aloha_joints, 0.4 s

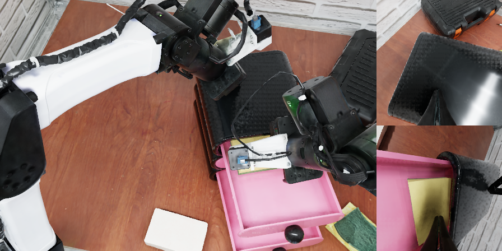R joints 46 75 59 -39 6 -70, 256 -71 177, 46 34 -82, 77 30 56, 0. L joints -33 101 88 -40 12 16, 368 15 201, 37 -50 -79, -80 -60 0, 0. Camera -101 24 766, 53 9 -84, 18 -98 1
[-0.583, 1.763, 1.540, -0.702, 0.202, 0.276, 0.00, 0.803, 1.314, 1.037, -0.679, 0.100, -1.229, 0.00]

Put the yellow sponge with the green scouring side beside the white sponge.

[-0.585, 1.783, 1.545, -0.734, 0.193, 0.277, 0.00, 0.801, 1.347, 0.950, -0.560, 0.081, -1.230, 0.00]
